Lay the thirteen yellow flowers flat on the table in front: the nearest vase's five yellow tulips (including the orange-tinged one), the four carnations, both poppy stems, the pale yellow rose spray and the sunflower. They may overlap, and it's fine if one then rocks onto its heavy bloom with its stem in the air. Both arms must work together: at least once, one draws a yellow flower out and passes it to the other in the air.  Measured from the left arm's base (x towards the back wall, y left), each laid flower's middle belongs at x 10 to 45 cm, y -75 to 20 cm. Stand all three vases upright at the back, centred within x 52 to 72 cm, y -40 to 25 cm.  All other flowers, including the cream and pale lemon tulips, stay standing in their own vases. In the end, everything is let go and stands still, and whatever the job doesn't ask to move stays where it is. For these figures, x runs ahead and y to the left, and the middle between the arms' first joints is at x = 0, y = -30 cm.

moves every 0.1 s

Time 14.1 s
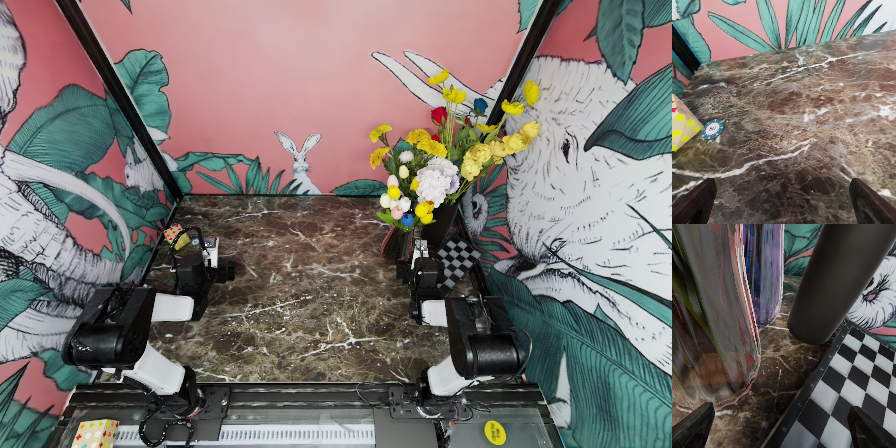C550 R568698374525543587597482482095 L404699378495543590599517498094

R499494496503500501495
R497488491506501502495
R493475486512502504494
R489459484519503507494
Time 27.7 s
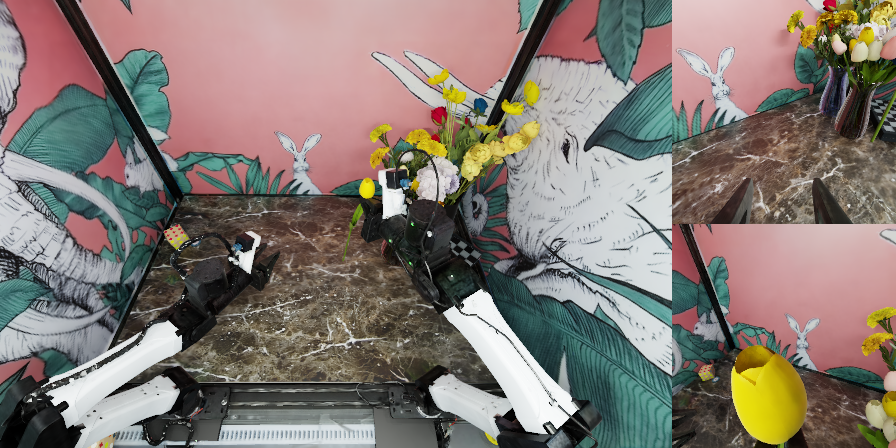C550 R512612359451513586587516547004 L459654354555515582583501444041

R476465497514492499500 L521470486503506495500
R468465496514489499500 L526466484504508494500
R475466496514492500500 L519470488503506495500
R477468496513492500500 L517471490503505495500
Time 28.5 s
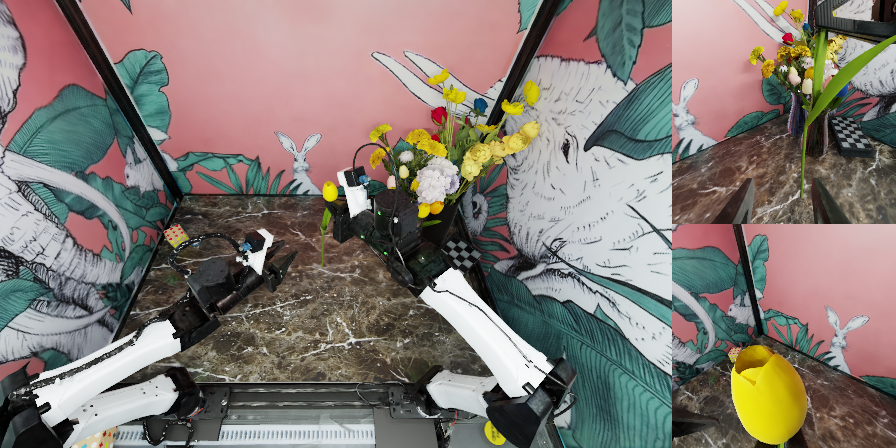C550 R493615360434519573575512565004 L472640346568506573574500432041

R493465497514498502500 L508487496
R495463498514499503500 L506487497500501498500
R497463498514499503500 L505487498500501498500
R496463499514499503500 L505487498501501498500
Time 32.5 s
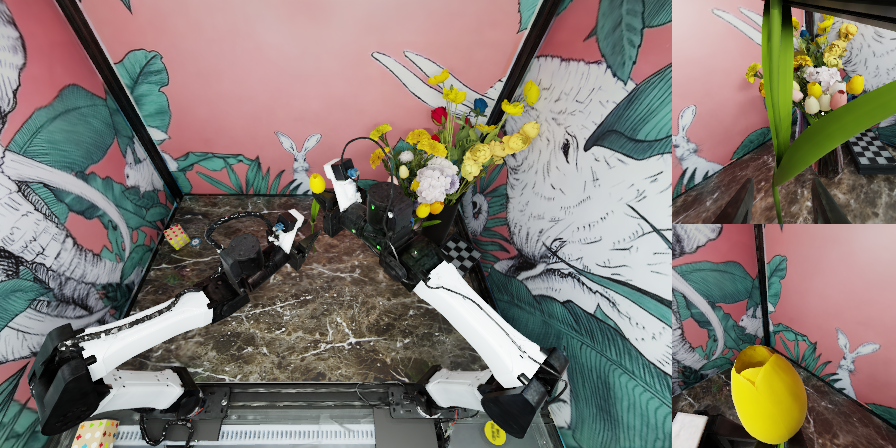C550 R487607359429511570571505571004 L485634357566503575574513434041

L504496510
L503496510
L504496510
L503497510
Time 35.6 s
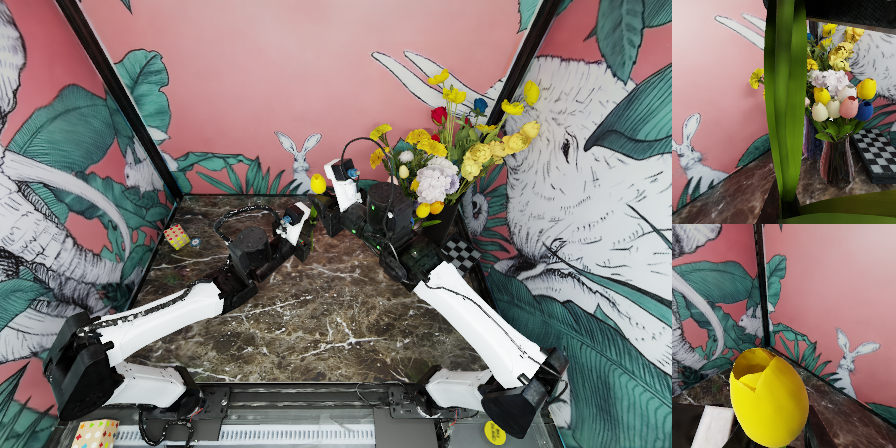C550 R487607359429511570571505571031 L487633362565501576575516436003

hold
hold
hold
hold
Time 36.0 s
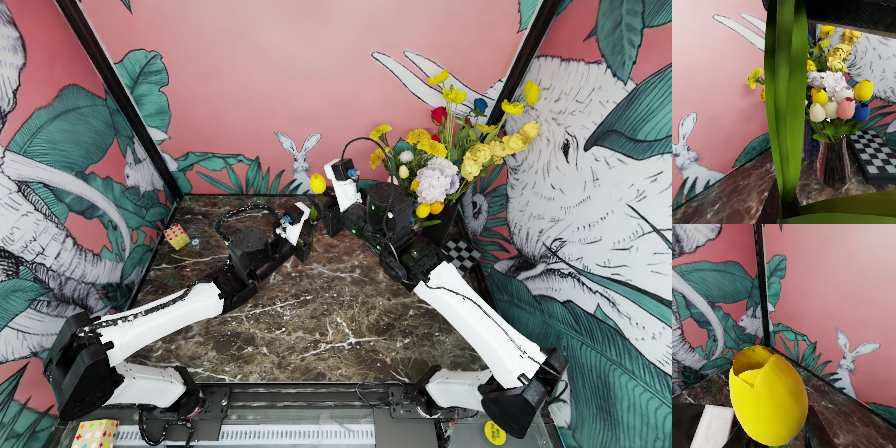C550 R487607359429511570571505571031 L488633362566501575575514435003

hold
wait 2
R506499493 L499501500500499501507
R512498487
R524499478500501501495
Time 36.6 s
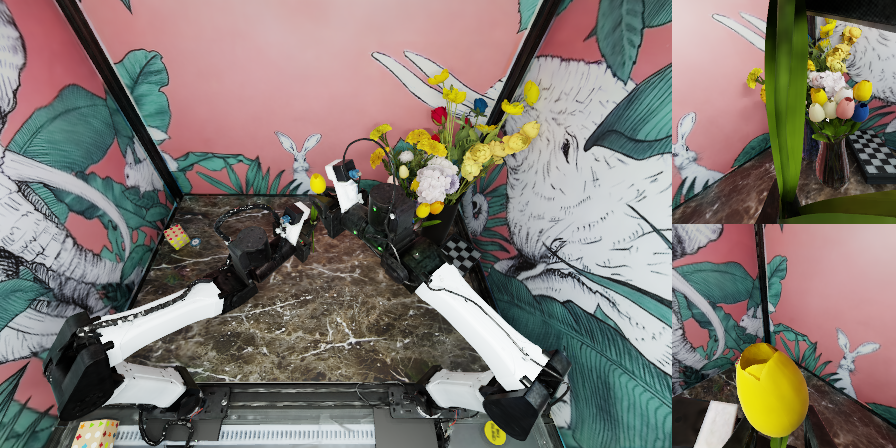C550 R488607357429510570570505571030 L488633362566501575574514435004

R533501472500502501495
R537503472500502501494
R539512481500505502500 L497503498500500502500
R538522490499506502500 L495505496499500503500
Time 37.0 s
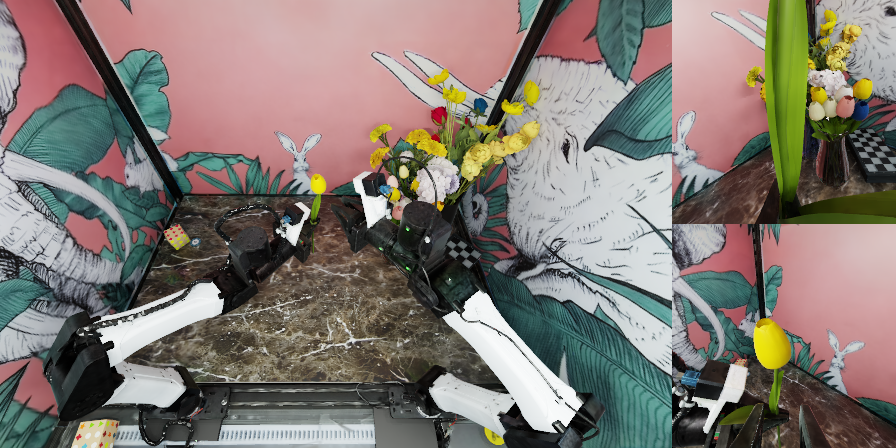C550 R499605349431506572572505569025 L488634362566502575574514435004

R538530497499507503500 L492507495498501505500
R528521500500505503500 L492503495499501504500
R527516502502505504500 L487506493498501507500
R528514503504505505500 L484512490497502510500
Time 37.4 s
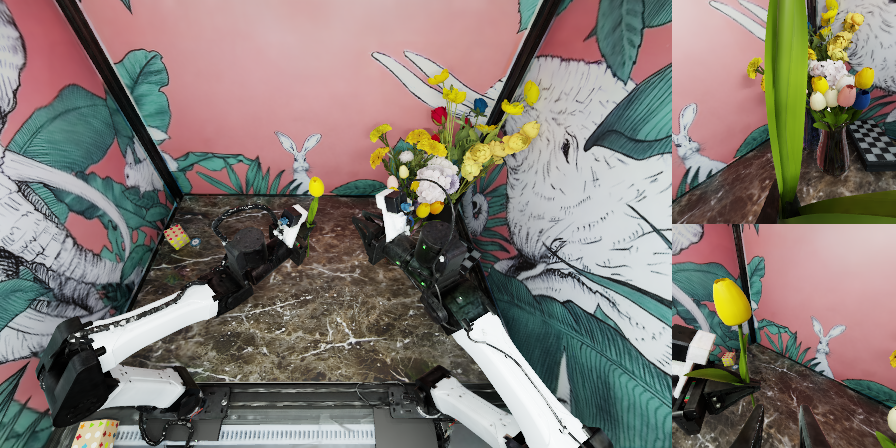C550 R511615349437506578578507562025 L485636361565508575574515434004

R534520505504507506500 L481518487495503513500
R526516503503505505500 L485515489496503511500
R524514504504505505500 L486518488495503512500
R525514505505505505500 L484523487494503514500
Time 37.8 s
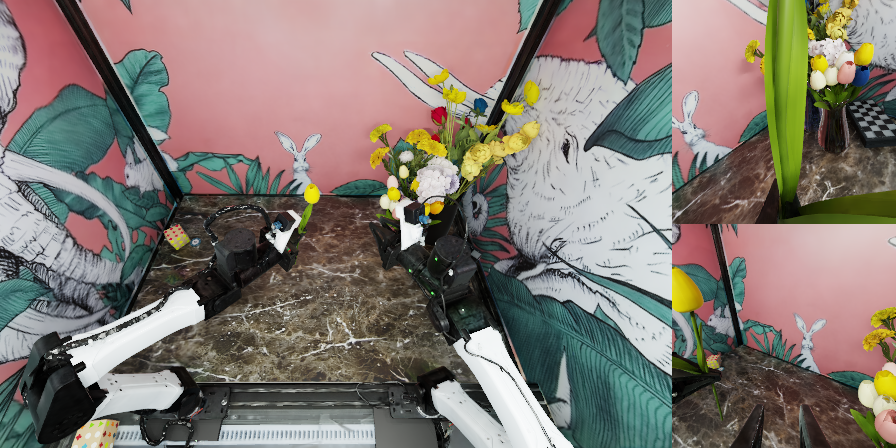C550 R522622351444503583583509556025 L479640358565517574571520433004

R531521507504506505500 L481527485493504516500
R524516505504505505500 L483521487495503513500
R522514504504504505500 L483521486495504513500
R524514504505504505500 L483524485494504514500
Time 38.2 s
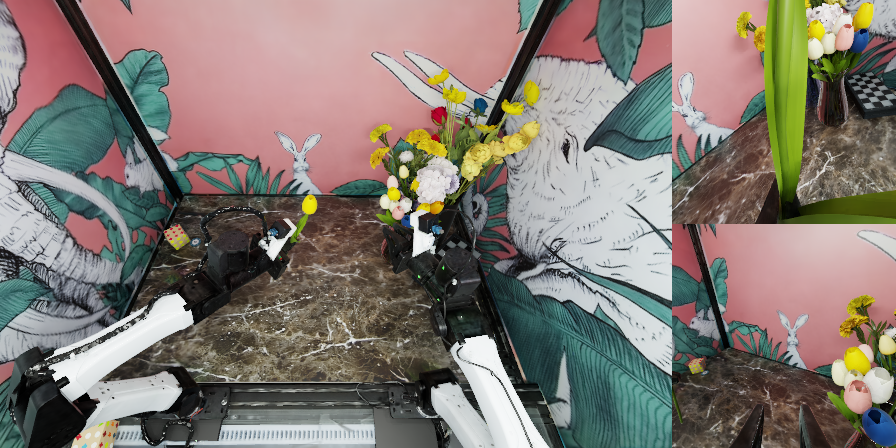C550 R531630354451500587586512549025 L474645354563529571567524430004

R531520505505506505500 L480526484493504516500
R524516504504505504500 L484521486494504513500
R522515503504504503500 L483522486494504513500
R524514503505504503500 L481523485493504514500
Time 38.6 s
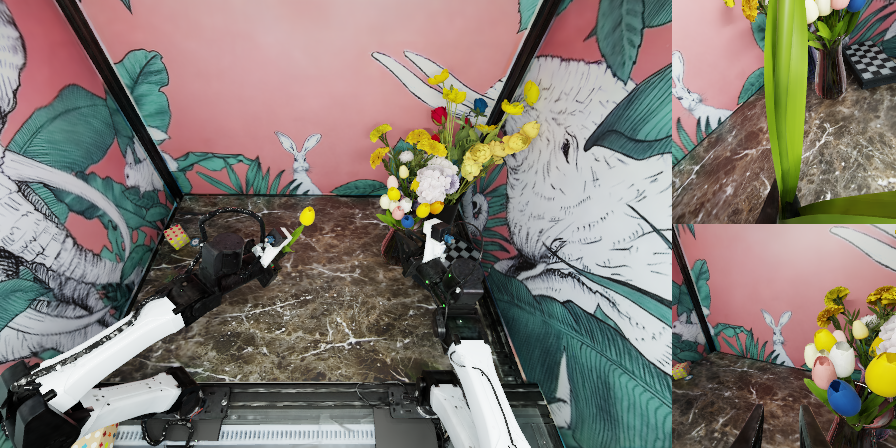C550 R540637356457498590589514542025 L468651351560542568563528427004

R532520505505507504500 L478524484493504515500
R524518504504505503500 L483520485494504512500
R523516504504504503500 L483520485494505513500
R525516506505505503500 L481521484494505513500
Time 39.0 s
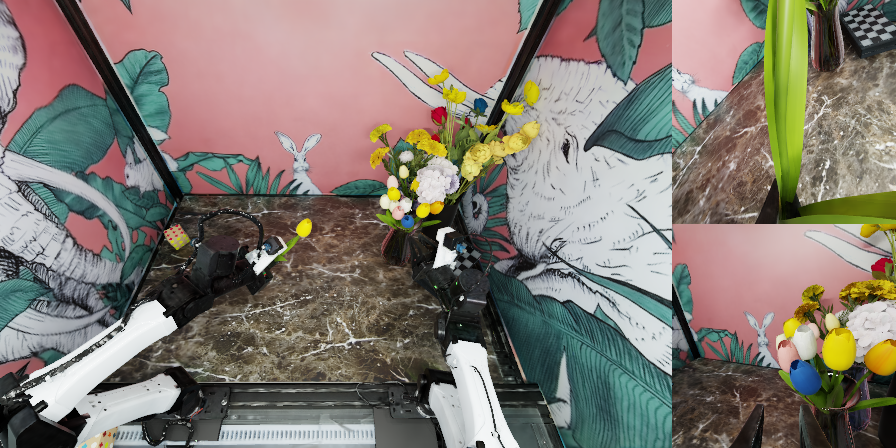C550 R550644357465494593592516536025 L462657347556553564558531424004

R532523507504507504500 L478523483493505515500
R524519505503505503500 L482517485494504512500
R524514508504506503500 L481519483493505513500
R524511511506507503500 L479521482493505514500
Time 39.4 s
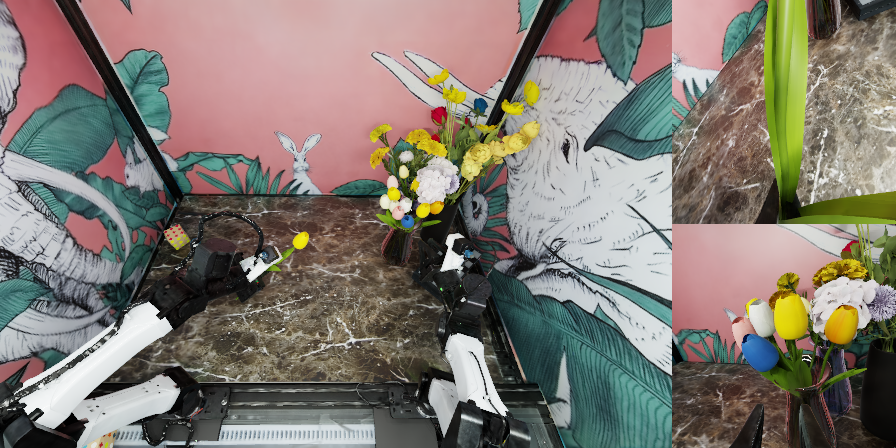C550 R559653361472494596594520528025 L455663343549564559552533421004

R529514514506508503500 L476521481493505515500
R525512516506508503500 L472523479492506517500
R519506516506507502500 L469528477490506519500
R511493511508506501500 L473525480491505517500
